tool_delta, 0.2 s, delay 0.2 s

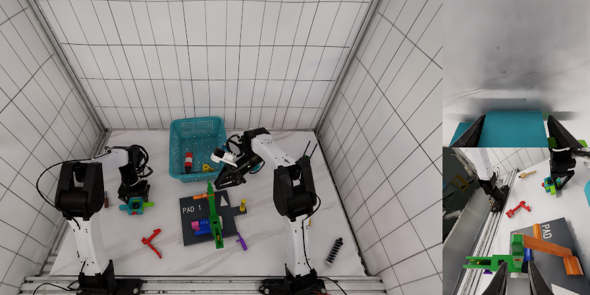R -8 703 425, -79 43 -43, -19 50 84, 22. L -345 868 442, 2 96 -27, 100 0 6, 65. Camera 886, 0 76 65, 100 0 0

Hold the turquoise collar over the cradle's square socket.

R500500500500500500499 L498500496500499500482
